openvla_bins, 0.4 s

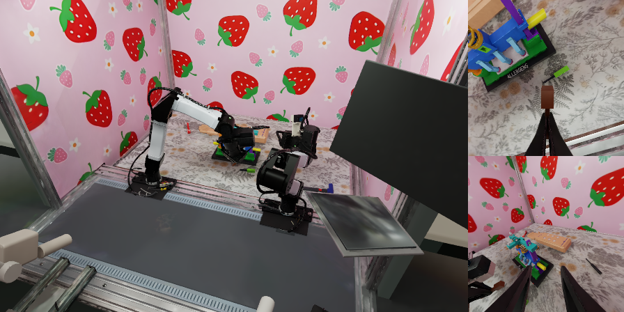R 215 -101 1290, -44 -46 77, 88 -6 47, 45. L 15 19 1313, 19 46 86, 71 54 -45, 5. Camera 872, 0 -82 -58

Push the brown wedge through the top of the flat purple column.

92 132 125 113 76 128 121 113 104 125 162 157 159 0
